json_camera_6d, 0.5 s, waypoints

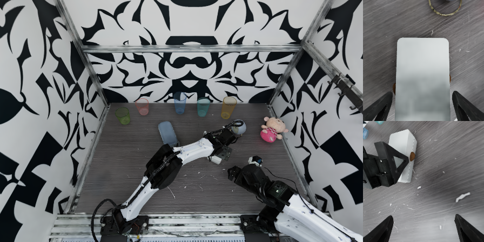R 267 257 821, -18 0 98, 86 48 16, 89. L 198 158 949, 24 21 95, 87 38 -30, 89. Camera 890, 1 -62 -78
{"right": {"position": [0.267, 0.257, 0.821], "rotation": [0.473, -0.877, 0.084, 0.862, 0.481, 0.158], "gripper": 0.089}, "left": {"position": [0.198, 0.158, 0.949], "rotation": [0.423, -0.902, 0.090, 0.874, 0.379, -0.303], "gripper": 0.089}}

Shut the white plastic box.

{"right": {"position": [0.267, 0.257, 0.821], "rotation": [0.473, -0.877, 0.084, 0.863, 0.480, 0.158], "gripper": 0.090}, "left": {"position": [0.193, 0.157, 0.934], "rotation": [0.424, -0.901, 0.094, 0.875, 0.381, -0.299], "gripper": 0.090}}
